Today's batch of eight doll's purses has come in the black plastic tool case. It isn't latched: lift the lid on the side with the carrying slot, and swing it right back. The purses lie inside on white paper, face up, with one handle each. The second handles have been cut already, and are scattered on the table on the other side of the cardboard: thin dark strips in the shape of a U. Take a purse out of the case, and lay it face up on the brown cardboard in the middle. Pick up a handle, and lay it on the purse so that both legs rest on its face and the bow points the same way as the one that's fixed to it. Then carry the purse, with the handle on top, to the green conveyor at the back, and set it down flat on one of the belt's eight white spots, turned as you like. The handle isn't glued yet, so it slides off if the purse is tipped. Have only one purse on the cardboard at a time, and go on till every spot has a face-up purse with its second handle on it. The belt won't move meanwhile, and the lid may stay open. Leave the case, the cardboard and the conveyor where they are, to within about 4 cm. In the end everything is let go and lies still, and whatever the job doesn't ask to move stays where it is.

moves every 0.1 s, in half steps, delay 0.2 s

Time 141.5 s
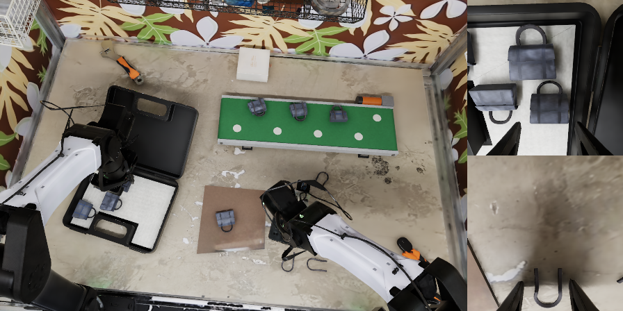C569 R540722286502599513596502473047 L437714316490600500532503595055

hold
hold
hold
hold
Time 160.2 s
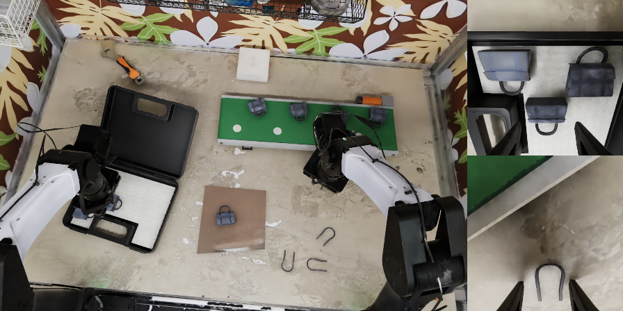C569 R563722321505599512582503443046 L429714304490600500529503596054

R503504489498502492500
R503502489498500492500
R503502489498500492500
R504502491499500494500
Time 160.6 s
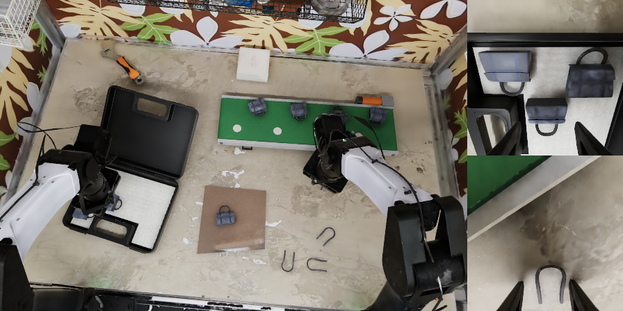C569 R563723321505599512582503443046 L428714304490599500529503596054

R502498493
R503498495
R503498495
R503498495
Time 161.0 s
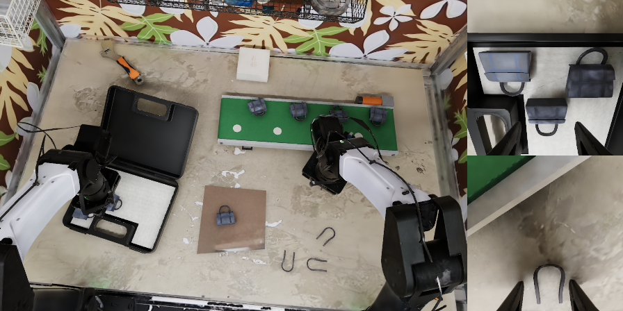C569 R563723321507599512582501443046 L428714304490599500529503596054

R503500495
R503500495
R503498495
R503500495
R503500495
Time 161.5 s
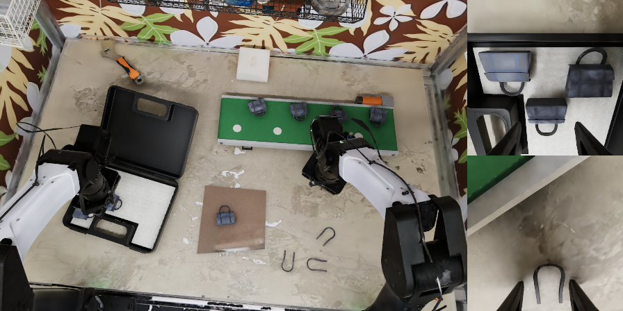C569 R563723321507599512582501442046 L428714304490599500529503596054

R503498495
R503500495498500499493
R503500495498500499493
R501500498498500500486
R500500498498500500486
R500500498498500500486
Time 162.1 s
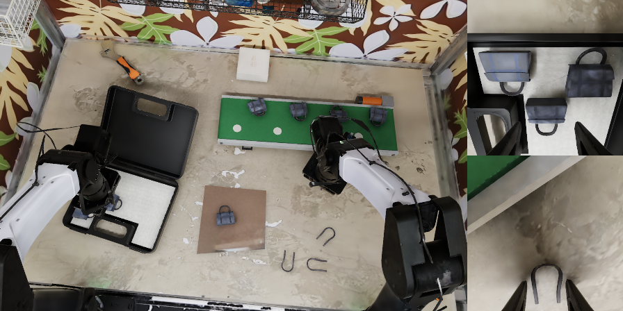C569 R563723320508599512582500442038 L428714304490599500529503596054

R499500502500500502488
R497482503500500502486
R497464503500500502493
R478450495499494502493
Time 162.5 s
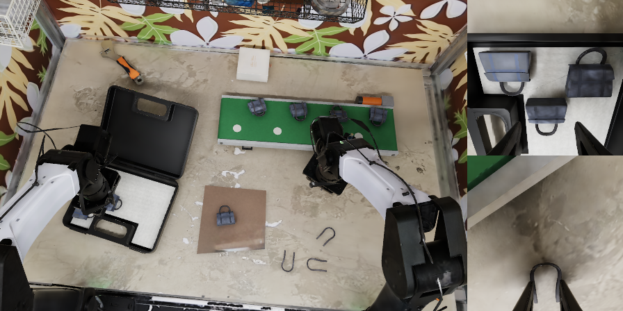C569 R563723320509599511582500442026 L428714304490599500529503596054

R456436498503488503493
R430440498506480507490
R414454494506474509490
R411468489504472509490
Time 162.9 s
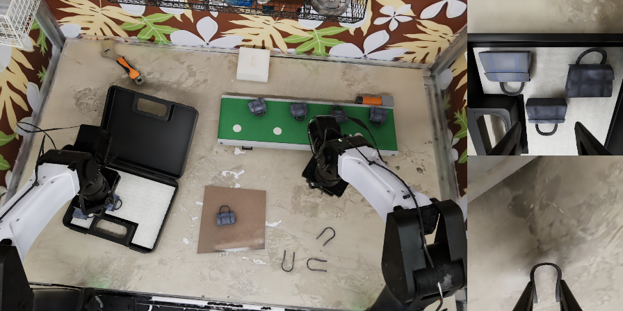C569 R561719316509599506584496445026 L428714304490599500529503596054

R408474487502472510490
R406472488503472512490
R403472491505472513490
R401474489503472514490
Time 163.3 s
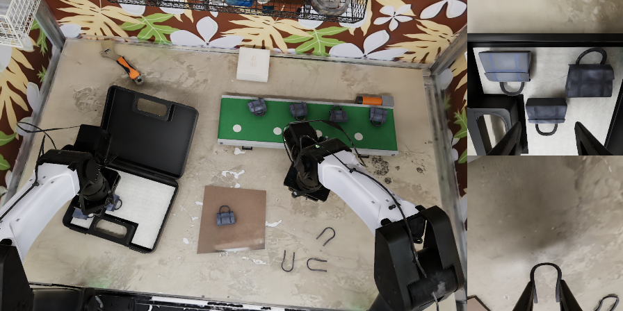C569 R549717311509600505591494458026 L428714304490599500529503596054

R401474489503472512490
R398476488501472512490
R400482485498472511490
R403492480494472510490
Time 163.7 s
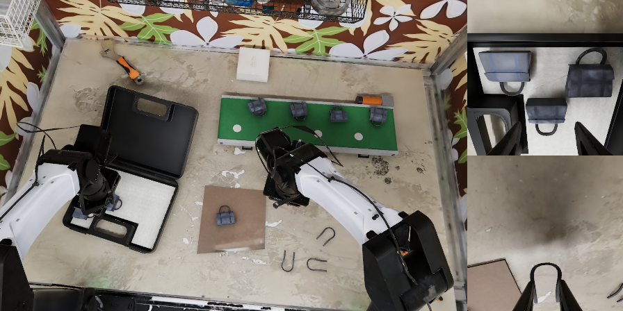C569 R536714307506600506596496472026 L428714304490599500529503596054

R404498476494472508490
R404498476494472508490
R401498474494472508490
R404502476492472510490 L500506500
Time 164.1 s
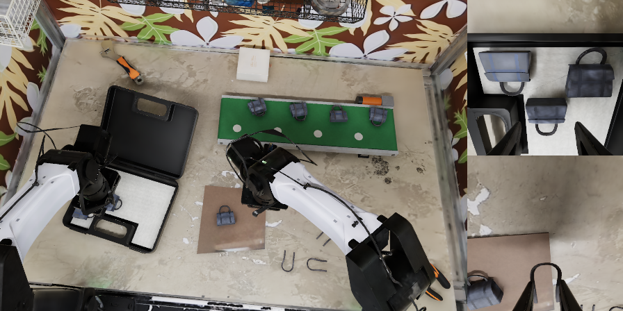C569 R523712302504600505599496487026 L428714304490599500529503596054

R412506478492474508490 L500510500
R430508482494480508490 L500512500
R437508486496484507490 L500514502
R444506489496486507490 L500514502
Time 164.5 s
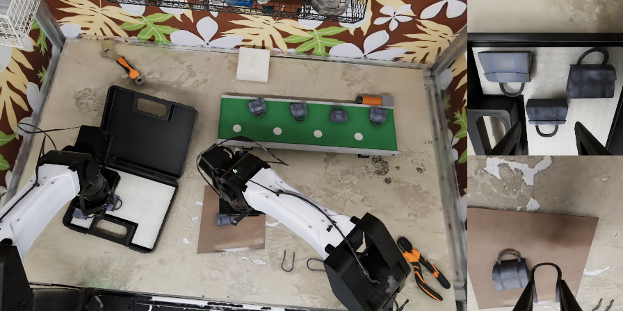C569 R510713298503600502600497501026 L428715304490599500529503596054

R447506492496486507490 L500516502
R449506494496488507490 L500516500
R462504495496492507490 L500514500
R469508499498494509490 L500518500
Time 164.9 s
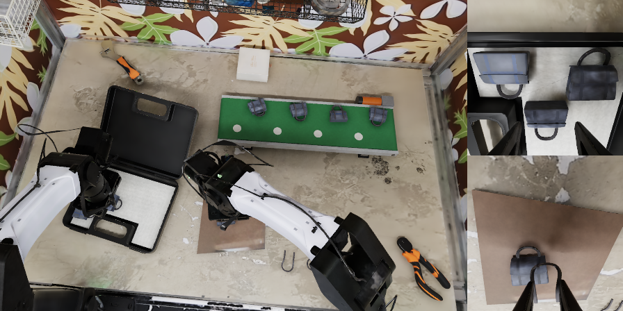C569 R505714296504600501600496508026 L428716304490599501529502596054

R475512500498496509490 L500522500
R476516502498496509490 L500526498
R476520502498498509490 L500526498
R476524502498498509490 L500526498
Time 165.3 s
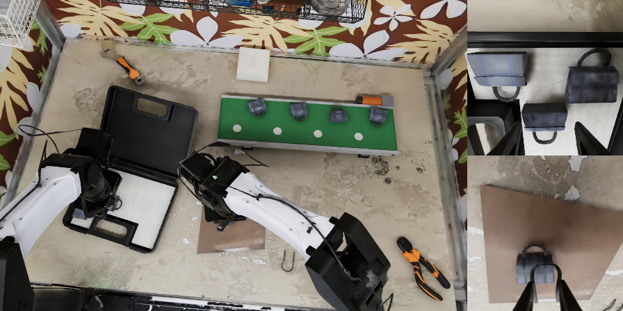C569 R504714295504600500599496510026 L428717304490599502529501596054

R478524501498498509490 L498524500
R478522501498498509490 L498520500
R478516501498498509490 L498514500
R476514504498498509490 L498510500
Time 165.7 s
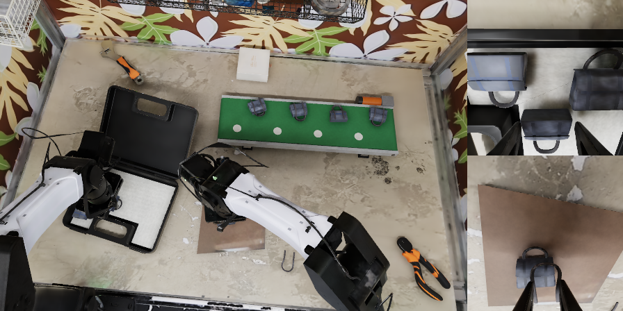C569 R503715295504600500599496510026 L428720304490599501529502596054

R478514503498498509490 L500510498
R478514501498498507490 L499510496
R480510503499498506490 L499510496
R484504502 L499508496
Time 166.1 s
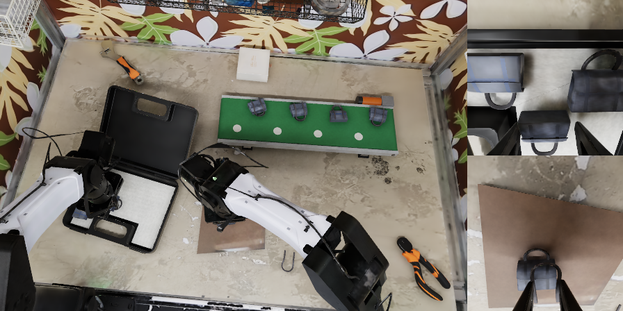C569 R503716295503600500599497510026 L429720304490599502529501596054

R488496503 L498506499
R492494502 L498502499
R495494503
R497496503
